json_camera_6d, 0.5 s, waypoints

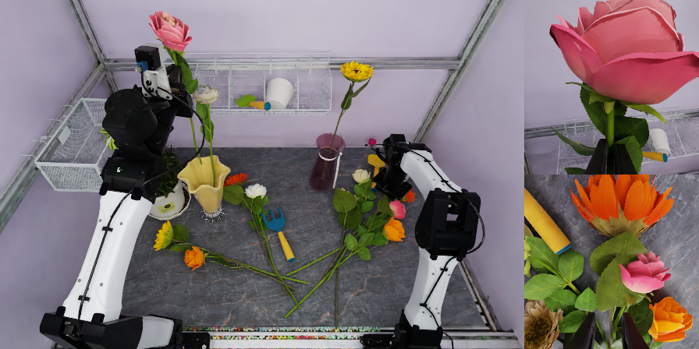R 419 74 984, 15 54 83, 64 58 -50, 26. L -174 -212 593, 15 -89 44, 99 14 -5, 4. Camera 889, 0 -64 -77
{"right": {"position": [0.419, 0.074, 0.984], "rotation": [0.752, -0.606, 0.260, 0.642, 0.582, -0.498], "gripper": 0.026}, "left": {"position": [-0.174, -0.212, 0.593], "rotation": [0.021, -0.441, -0.897, 0.989, 0.142, -0.047], "gripper": 0.004}}

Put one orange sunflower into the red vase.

{"right": {"position": [0.405, 0.099, 0.987], "rotation": [0.770, -0.585, 0.253, 0.619, 0.591, -0.517], "gripper": 0.025}, "left": {"position": [-0.155, -0.163, 0.714], "rotation": [0.089, -0.555, -0.827, 0.984, 0.180, -0.015], "gripper": 0.000}}
